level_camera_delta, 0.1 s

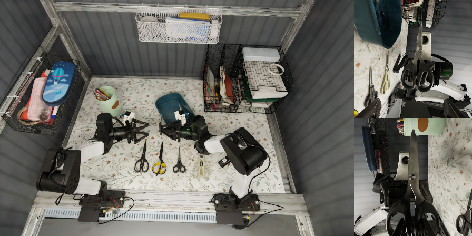R -69 808 444, -98 9 20, 8 100 -5, 18. L -146 806 439, 96 15 23, 13 -99 10, 75. Camera 963, 0 85 53, 100 0 0

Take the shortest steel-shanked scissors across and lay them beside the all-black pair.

R500477498508500509494 L500477507512500483506
